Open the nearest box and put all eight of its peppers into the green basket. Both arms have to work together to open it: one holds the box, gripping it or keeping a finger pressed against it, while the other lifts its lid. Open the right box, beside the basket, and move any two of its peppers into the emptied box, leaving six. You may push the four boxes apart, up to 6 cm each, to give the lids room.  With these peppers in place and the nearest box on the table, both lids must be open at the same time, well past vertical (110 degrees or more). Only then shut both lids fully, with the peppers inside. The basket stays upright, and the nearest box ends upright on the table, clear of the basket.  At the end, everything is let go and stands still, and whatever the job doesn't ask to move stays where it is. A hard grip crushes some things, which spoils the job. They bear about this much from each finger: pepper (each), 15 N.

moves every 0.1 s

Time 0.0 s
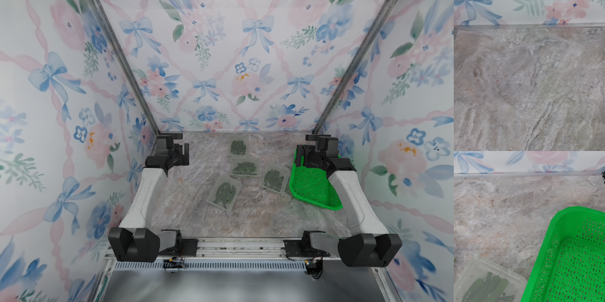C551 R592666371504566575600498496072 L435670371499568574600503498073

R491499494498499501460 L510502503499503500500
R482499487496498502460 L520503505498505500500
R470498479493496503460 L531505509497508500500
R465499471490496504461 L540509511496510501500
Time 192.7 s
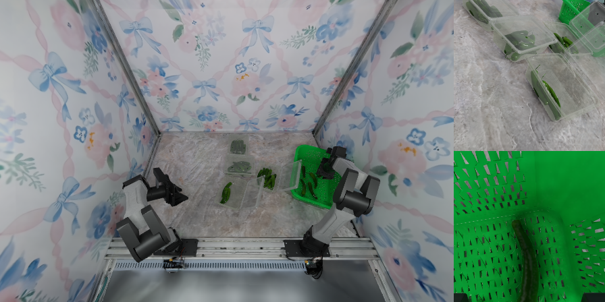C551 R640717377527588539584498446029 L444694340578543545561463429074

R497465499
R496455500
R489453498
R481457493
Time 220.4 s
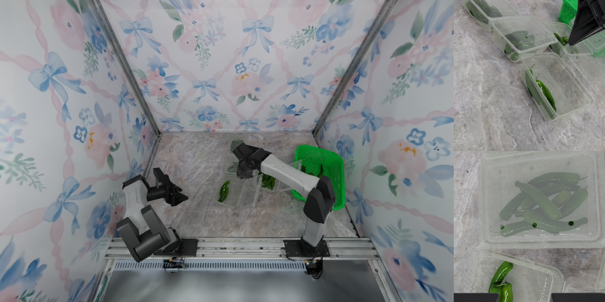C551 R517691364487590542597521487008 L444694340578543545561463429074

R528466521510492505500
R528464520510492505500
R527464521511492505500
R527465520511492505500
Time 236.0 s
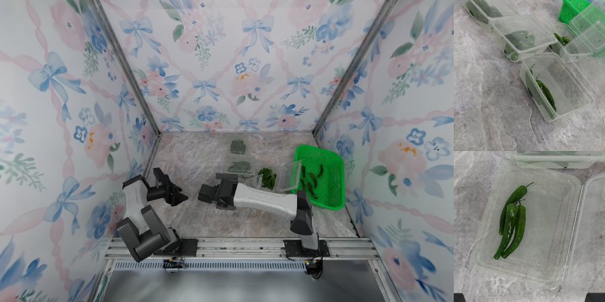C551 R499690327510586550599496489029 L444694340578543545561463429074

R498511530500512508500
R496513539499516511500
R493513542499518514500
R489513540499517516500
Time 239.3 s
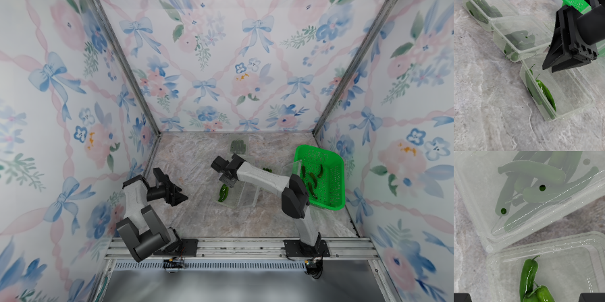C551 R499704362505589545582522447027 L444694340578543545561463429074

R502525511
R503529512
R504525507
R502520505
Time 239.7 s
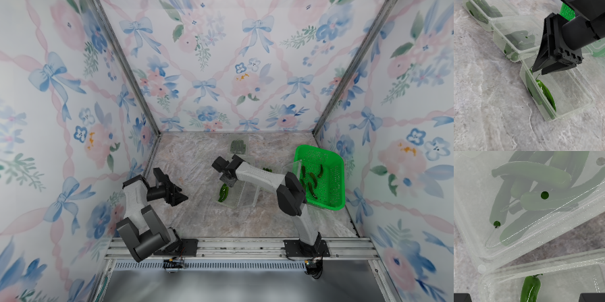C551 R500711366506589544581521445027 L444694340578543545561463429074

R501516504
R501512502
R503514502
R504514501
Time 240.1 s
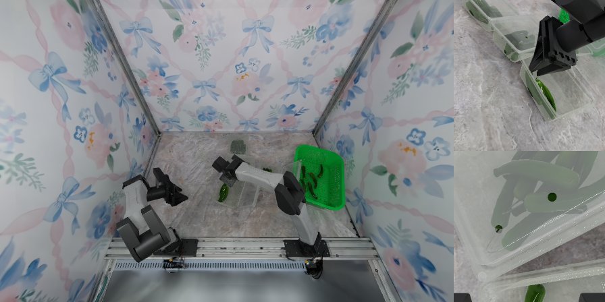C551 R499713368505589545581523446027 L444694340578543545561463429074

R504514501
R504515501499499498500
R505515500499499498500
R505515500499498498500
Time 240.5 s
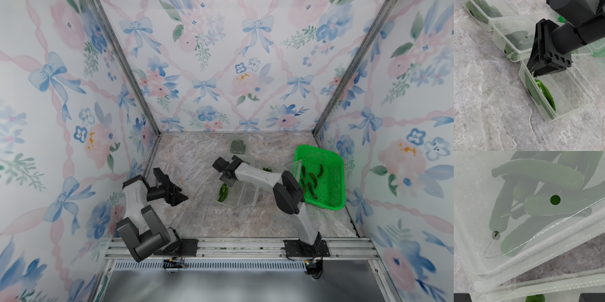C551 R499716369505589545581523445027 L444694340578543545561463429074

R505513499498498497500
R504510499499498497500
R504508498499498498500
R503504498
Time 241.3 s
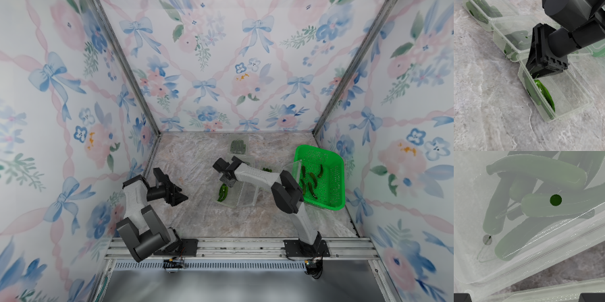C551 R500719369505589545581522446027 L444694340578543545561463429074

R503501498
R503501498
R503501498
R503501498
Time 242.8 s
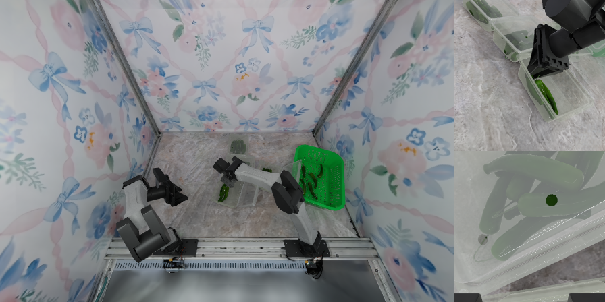C551 R500719369506589544582521447019 L444694340578543545561463429074

R500500500500501500495
R499499500500501500495
R499499501500500500495
R501491500500500500495
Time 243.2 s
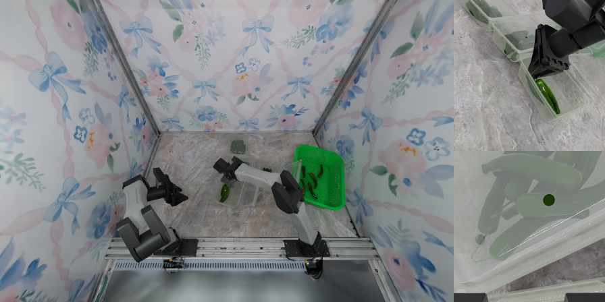C551 R501719368506590544582520447016 L444694340578543545561463429074

R502484499500500500508
R502474498
R501463500
R498451503504500504500
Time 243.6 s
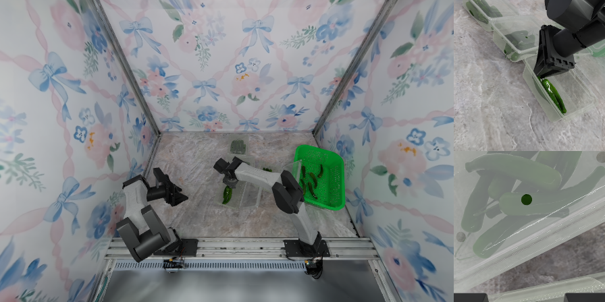C551 R504718366512591540583513446016 L444694340578543545561463429074

R495441505505500506500
R494438506506500507500
R495440506506500507500
R496456505505500506500
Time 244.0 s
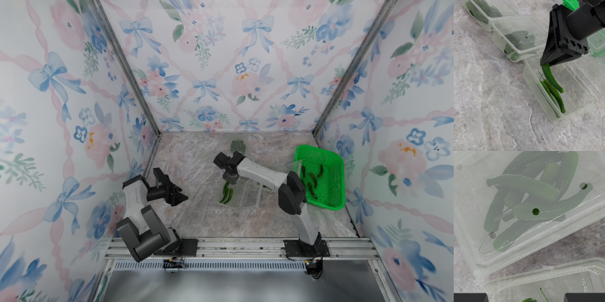C551 R504705366510591541583515446016 L444694340578543545561463429074

R496470505504500505500
R496479505504500505500
R494481507505500505500
R492481508505500506500
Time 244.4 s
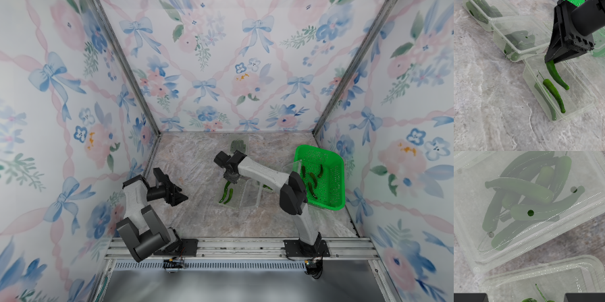C551 R505704365511591540583513446016 L444694340578543545561463429074

R491481509506500507500
R491481509506500507500
R491483508505500506500
R493488507504500505500
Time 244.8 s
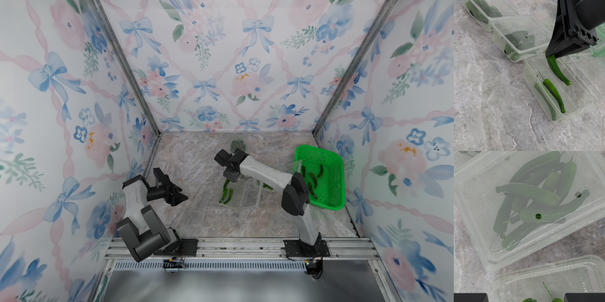C551 R504699366507590543582519446016 L444694340578543545561463429074

R495496504
R498502501
R501504499
R502505498
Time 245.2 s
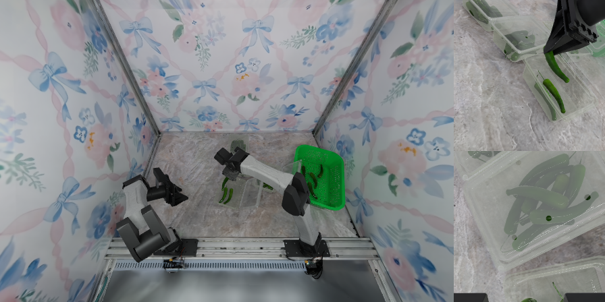C551 R503698367505589545582522447016 L444694340578543545561463429074

R502505498
R502505498
R502505498
R502504498
R501503498
R501503499
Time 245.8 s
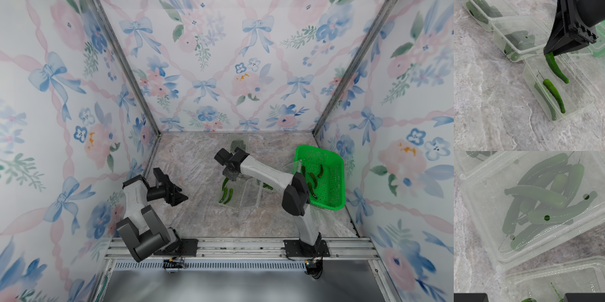C551 R503698367505589545582522447016 L444694340578543545561463429074

R501502499
R506495498501501499500
R512487497502501500500
R520475495505502500500
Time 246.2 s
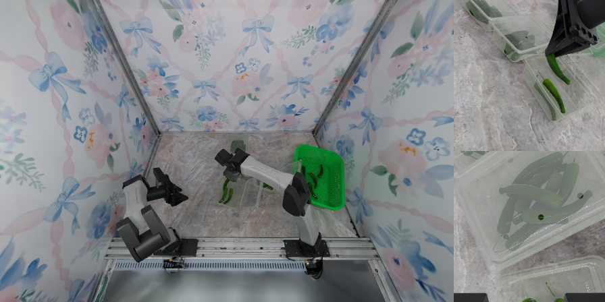C551 R505699366507590544582520446016 L444694340578543545561463429074

R526463495507503501500
R528455497509503502500
R530456497509504502500
R532461496508504500500
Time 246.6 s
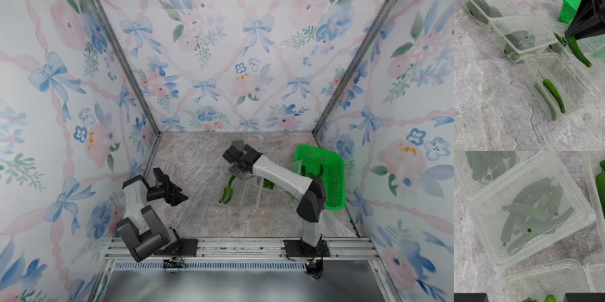C551 R512685364504586551579529446016 L444694340578543545561463429074

R533466494507504498500
R534469493507504497500
R535469492507504497500
R538469492507504497500
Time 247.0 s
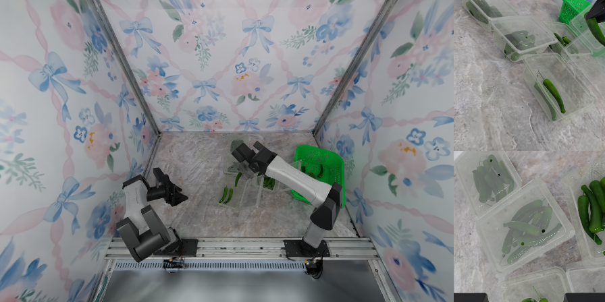C551 R521674362505581558577534446016 L444694340578543545561463429074

R539469493507504498500
R541472493507504498500
R542475492507504498500
R543479492505503496500
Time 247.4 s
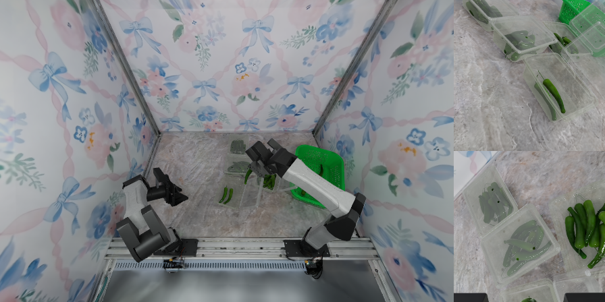C551 R531665360505577564574539446016 L444694340578543545561463429074

R543481493504502496500
R545485494499498493500
R546489492494495491500
R546493490490492489500
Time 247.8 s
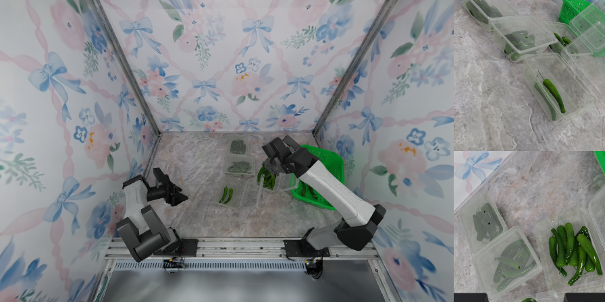C551 R547658359510575565575537445016 L444694340578543545561463429074

R542494488488489490500
R541494486488487491500
R541494485488486492500
R541496484488486492500
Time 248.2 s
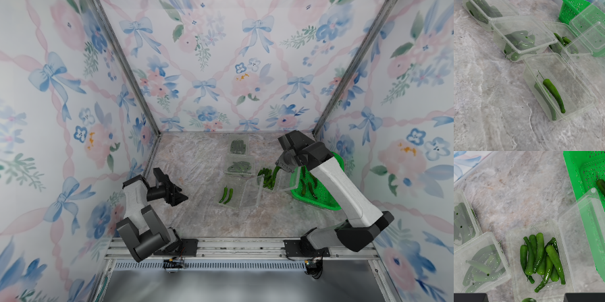C551 R562657358513581557581524447016 L444694340578543545561463429074

R540498485488486493500
R539502486488486493500
R539504488488486493500
R538507489488485493500
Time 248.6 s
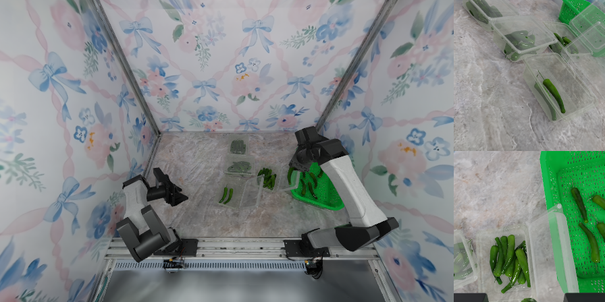C551 R576659356515586549586513451016 L444694340578543545561463429074

R537509491488485493500
R535514493487484494500
R534519495485485495500
R533527497482485498500
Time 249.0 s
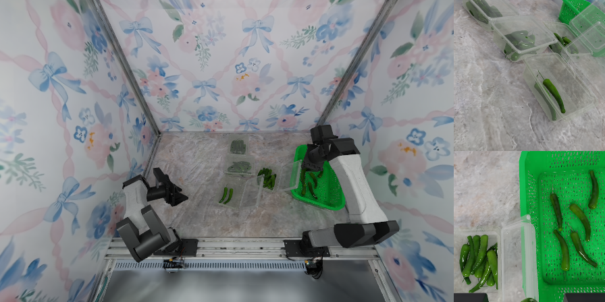C551 R588660355516588544590504458016 L444694340578543545561463429074

R531533499479486501500
R528537500478487503500
R525537501478487505500
R521538502479488505500
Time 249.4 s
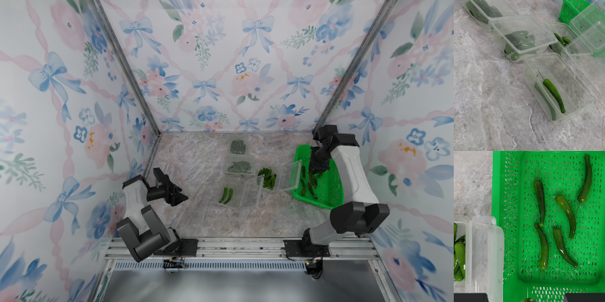C551 R600673356512596525594497466016 L444694340578543545561463429074

R519538503480489506500
R518538505481489506500
R518537506482490506500
R518537507481490506500
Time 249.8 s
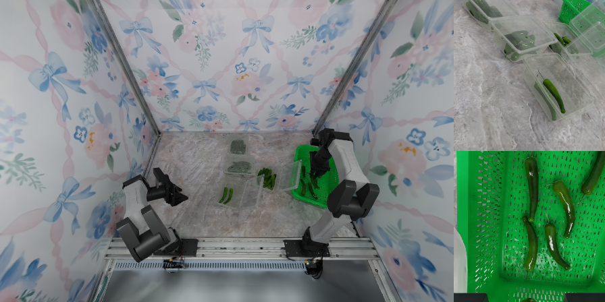C551 R607686357506600505596495474016 L444694340578543545561463429074

R518536508481490506500
R516535508483491506500
R515535506484492505500
R513533505489494504500
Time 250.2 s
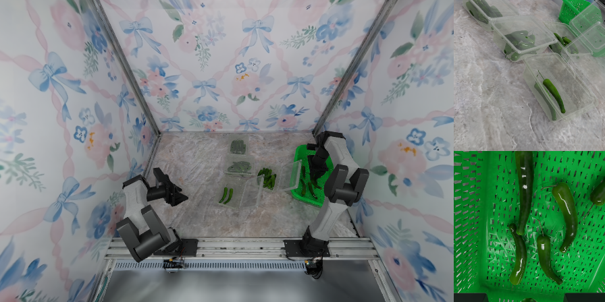C551 R612699359501599488598497482016 L444694340578543545561463429074

R512532505494496502500
R508522505498498501500
R505523504
R503526504
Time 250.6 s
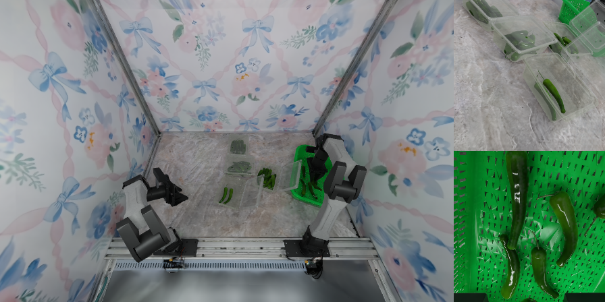C551 R614704360500599486599497484016 L444694340578543545561463429074

R502528503
R503524503
R502522504
R502519504
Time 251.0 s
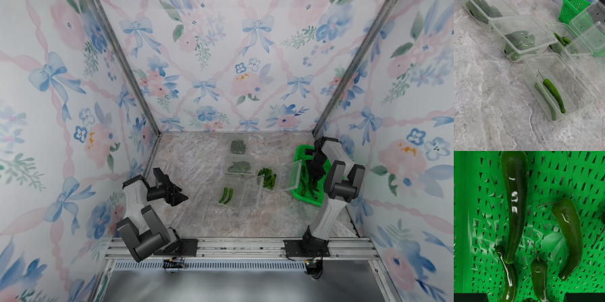C551 R615710360500599486599497484016 L444694340578543545561463429074

R501519503
R501519502
R500519501
R500519501
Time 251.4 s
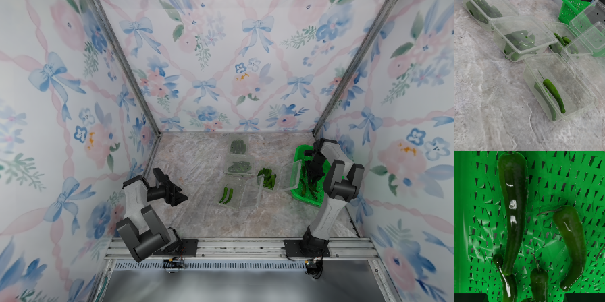C551 R615713360500599486599497484016 L444694340578543545561463429074

R500516500
R501513501498500501514
R500511500498500501509
R500509500498500501510
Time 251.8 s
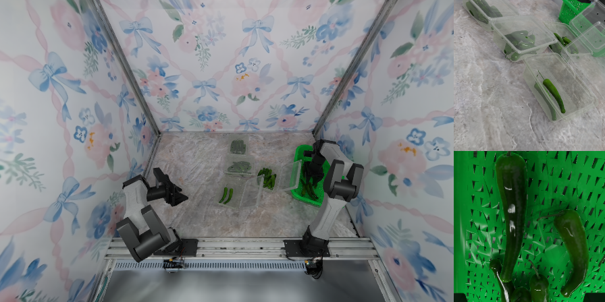C551 R615715360501599487599497484028 L444694340578543545561463429074

R500509500
R500509499497500501505
R500507499
R500504500
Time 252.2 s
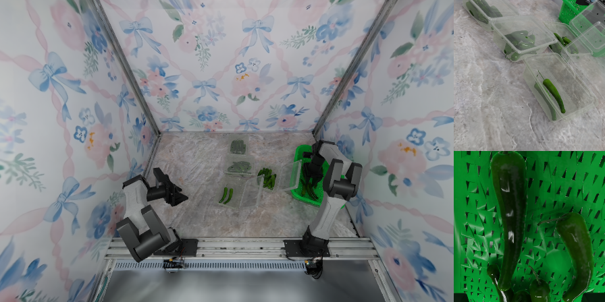C551 R615717360500599484599498484029 L444694340578543545561463429074

hold
R501499501
R501499502
R501499502
R500499502
R500499502
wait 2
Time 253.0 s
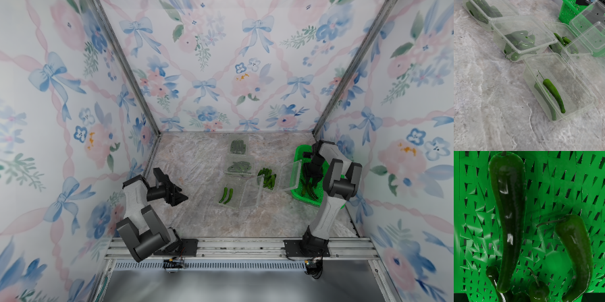C551 R615717360500599484599498484029 L444694340578543545561463429074

hold
hold
R500489499
R500477499
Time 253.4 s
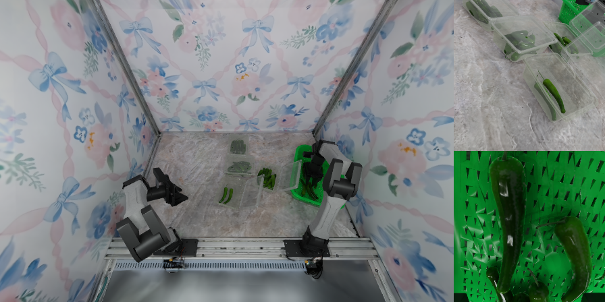C551 R615717361500599485599498484029 L444694340578543545561463429074

R498464498
R496456494
R490454488500499500500
R486452484502499500500
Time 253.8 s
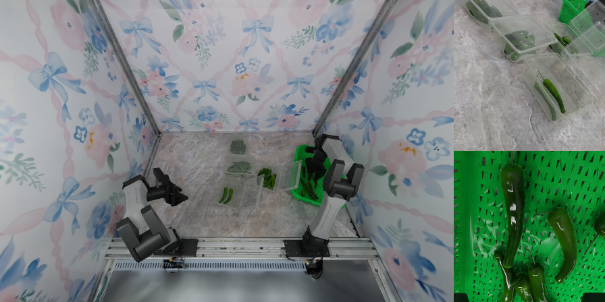C551 R616707362500599486599498484029 L444694340578543545561463429074

R483453482511497500500
R480453484519495500500
R477455484524494500500
R476459486526493501500
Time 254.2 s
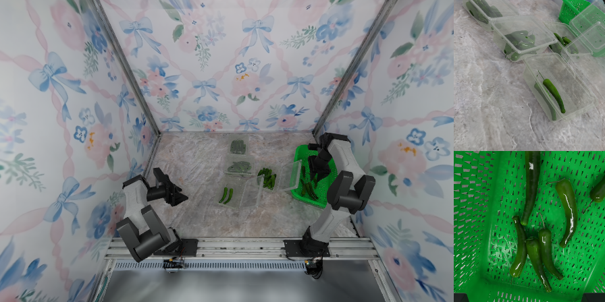C551 R611694356502600498599498487029 L444694340578543545561463429074

R475464491527493501500
R474466492527492501500
R470468492527492501500
R468468492528492501500
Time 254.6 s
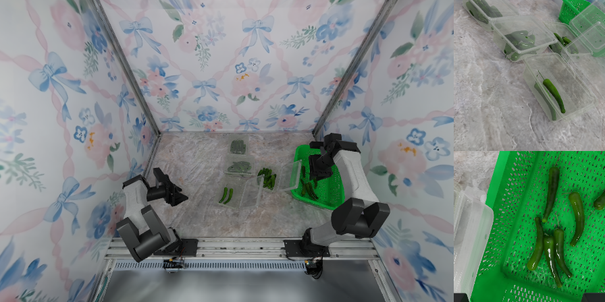C551 R603680352502596528600500495029 L444694340578543545561463429074

R464470492527492501500
R462472493527493502500
R459476494520495503500
R459480494514498505500
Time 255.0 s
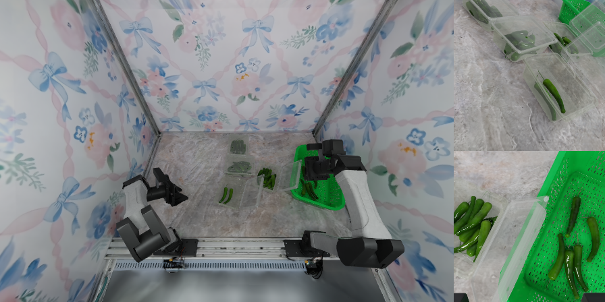C551 R590670349497586550600500505029 L444694340578543545561463429074

R458484495507500505500
R460486493504502505500
R460486493503503505500
R461484491502505505500
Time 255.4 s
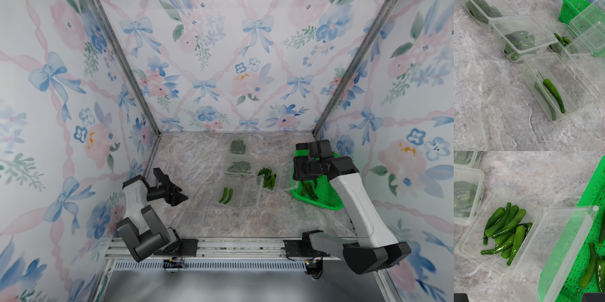C551 R575666348490584554599505511029 L444694340578543545561463429074

R461488490501505505500
R461492490499505504500
R462496490498505504500
R462498490498506503500
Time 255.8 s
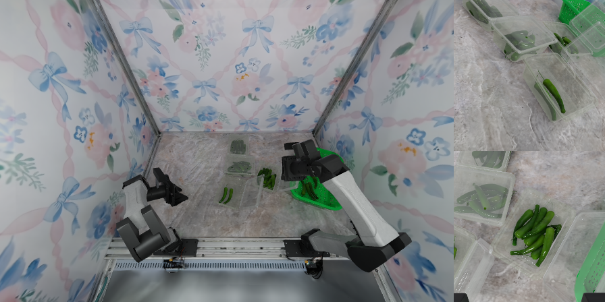C551 R561664346486583553599509513029 L444694340578543545561463429074

R462499490499506504500
R462499490499506504500
R463501491500506504500
R462502492500505504500
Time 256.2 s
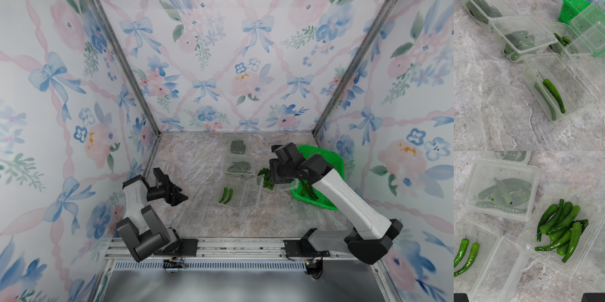C551 R547665343484584551599511513029 L444694340578543545561463429074

R462505491501506503500
R460505493502508502500
R460506494502510500500
R461507495502511499500
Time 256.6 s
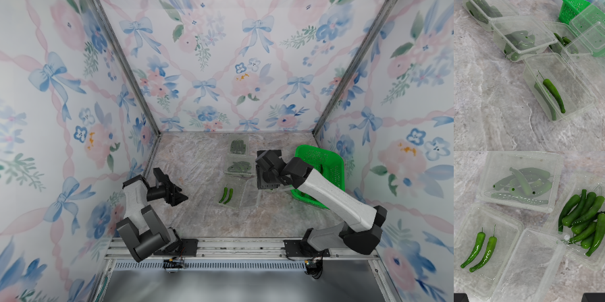C551 R533668339486585550599510511029 L444694340578543545561463429074

R463510494502511498500
R467513491502511498500
R470515489501511497500
R471516489501511497500
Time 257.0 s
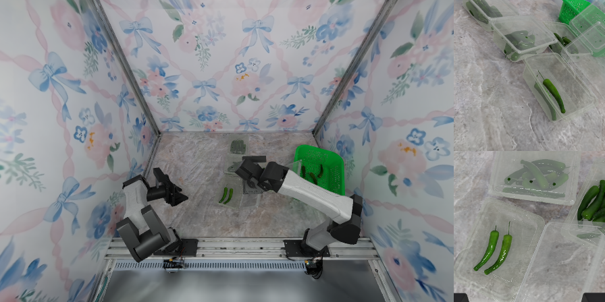C551 R521674336492586550600506506029 L444694340578543545561463429074

R471517489501511497500
R471519488501510496500
R471519487501510496500
R473518488501509496500
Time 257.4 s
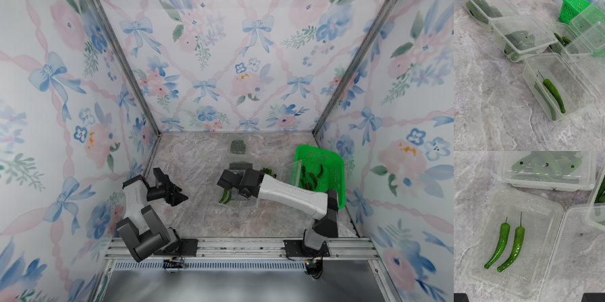C551 R509682332499587550600501500029 L444694340578543545561463429074

R483511492501508498500
R487508493501507498500
R489506494502506498500
R487506494502505498500
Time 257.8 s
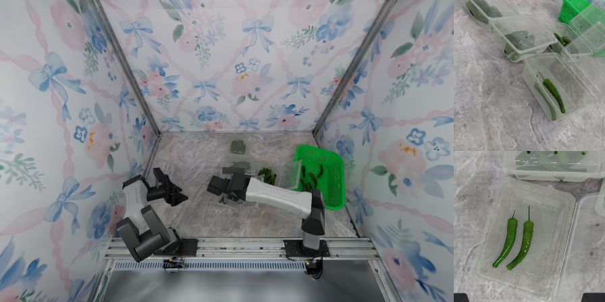C551 R503685330503587550600499495029 L444694340578543545561463429074

R488508492501504498500
R495506494501504498500
R497503496501504498500
R498501497501503499500
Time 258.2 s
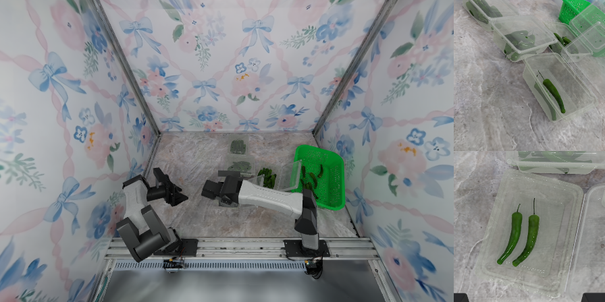C551 R500688329506587549600497492029 L444694340578543545561463429074

R496501496
R496503495501502499500
R495504495501502498500
R494504495501502498500
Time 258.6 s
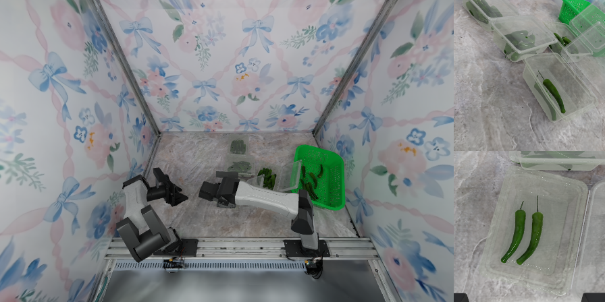C551 R498689328507587549600497491029 L444694340578543545561463429074

R497502497
R501500497
R503498498
R503497499
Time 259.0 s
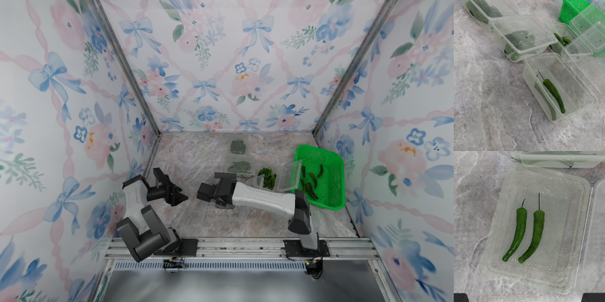C551 R497690327508587549599496491029 L444694340578543545561463429074

R502497499
R502497499
R501498499
R501499499
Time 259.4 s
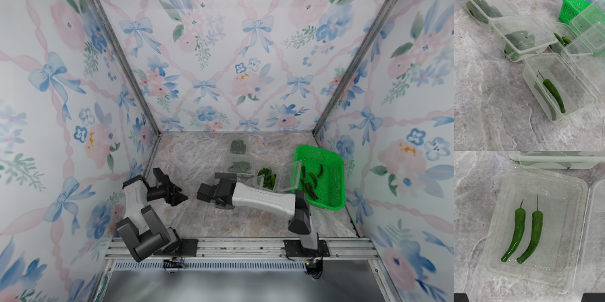C551 R497690327509586549599495490029 L444694340578543545561463429074

hold
hold
hold
R502504507497501501500
R504509514493502501500
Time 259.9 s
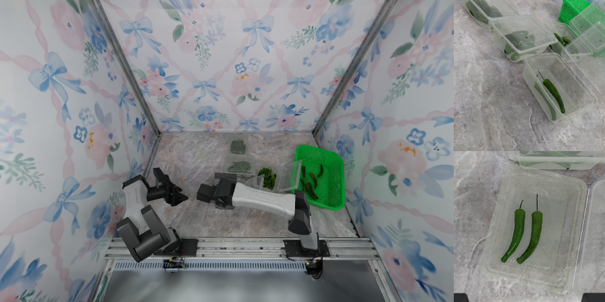C551 R497690328509586549599495489029 L444694340578543545561463429074

R506516523489503502500
R508522529485504503500
R507528530483504503500
R505531525482502502500
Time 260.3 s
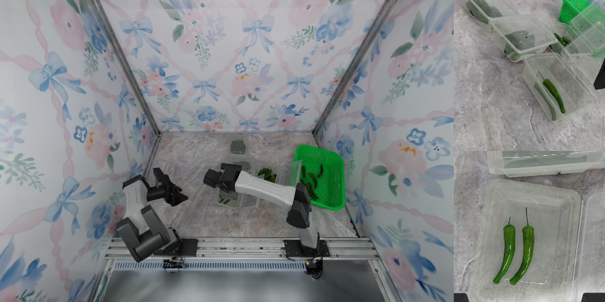C551 R502694338511591539598496481029 L444694340578543545561463429074

R499526513485499502500
R497522510487498503500
R496515510489498504500
R495512512491498505500
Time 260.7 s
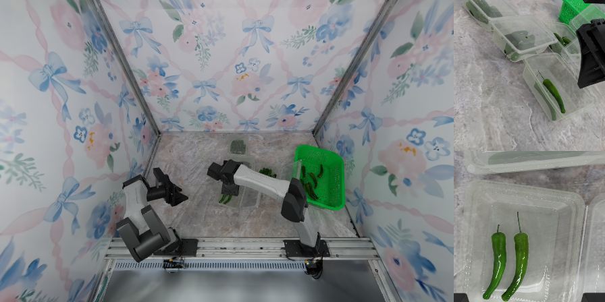C551 R504701342512595528598494480029 L444694340578543545561463429074

R495511512492499505500
R497511512493499504500
R496510510494499503500
R495509508494499503500
